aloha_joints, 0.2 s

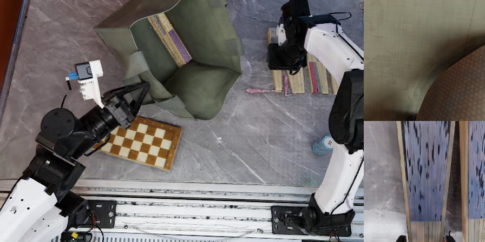R joints 9 124 94 -51 0 7, 442 -245 24, 17 1 -99, 1 -100 -1, 34. L joints -26 44 23 19 19 -50, 256 118 251, 71 -71 -3, -43 -47 77, 18. Camera -2 22 817, 31 2 -95, 3 -100 -1
[-0.447, 0.764, 0.394, 0.331, 0.335, -0.871, 0.19, 0.150, 2.160, 1.635, -0.885, 0.008, 0.124, 0.36]

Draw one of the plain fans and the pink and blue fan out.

[-0.447, 0.764, 0.394, 0.331, 0.335, -0.871, 0.00, 0.155, 2.126, 1.670, -0.946, 0.007, 0.129, 0.41]
